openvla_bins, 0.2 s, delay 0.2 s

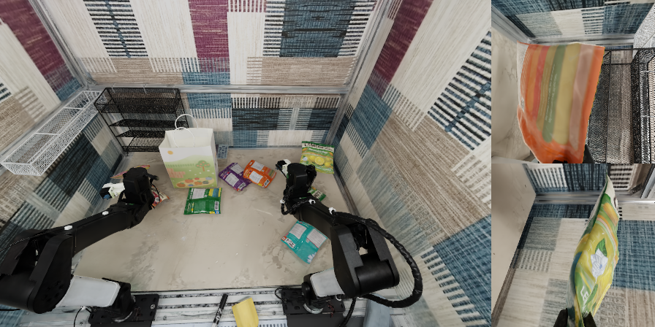R 261 20 794, 58 -45 68, 14 -77 -63, 11. L -433 31 771, -58 -46 67, -3 -81 -59, 9. Camera 807, 1 -68 -73

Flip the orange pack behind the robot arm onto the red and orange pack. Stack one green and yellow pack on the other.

127 138 134 120 128 130 24 128 138 139 127 130 133 22
